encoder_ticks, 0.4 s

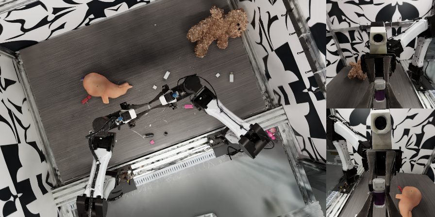R joints 26 81 55 24 -68 -6, 251 -6 320, -9 100 -2, 99 9 8, 16. L joints -26 75 51 30 62 1, 248 14 337, 2 -100 2, -100 -2 -9, 17. Camera 172 -28 1389, 5 -1 -100, -34 -94 0
2341,2965,2671,2319,1270,1975,16,1757,2904,2632,2391,2752,2061,17

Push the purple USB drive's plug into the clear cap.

2338,2932,2697,2321,1267,1960,9,1762,2922,2620,2339,2756,2067,10
